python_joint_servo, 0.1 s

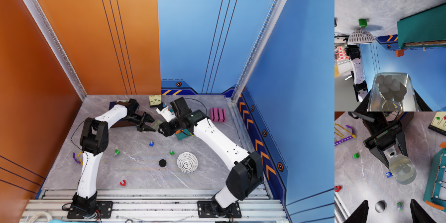R joints 33 90 84 -47 -16 -6, 323 -45 223, 35 54 -77, 72 -68 -15, 59. L joints -18 135 110 -62 76 -88, 391 12 135, -28 -93 -26, 95 -31 9, 45. Camera -134 -58 879, 65 0 -76, 0 -100 0
right.servo_j([0.569, 1.575, 1.458, -0.815, -0.282, -0.108])
right.gripper.move(0.059)
left.servo_j([-0.309, 2.358, 1.926, -1.082, 1.320, -1.535])
left.gripper.move(0.045)

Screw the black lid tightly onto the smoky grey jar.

right.servo_j([0.644, 1.639, 1.547, -1.048, -0.151, -0.132])
right.gripper.move(0.060)
left.gripper.move(0.034)
